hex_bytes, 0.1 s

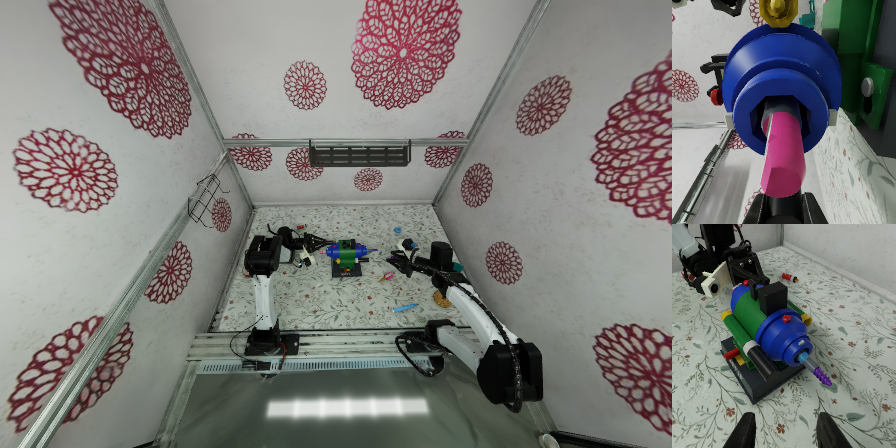R 225 688 409, -78 36 52, 55 0 83, 35. L -61 771 538, 100 0 6, 0 100 5, 20. Camera 878, 0 76 65, 100 0 0

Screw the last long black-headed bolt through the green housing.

8008008008008008009EA8058018008078037E9D79
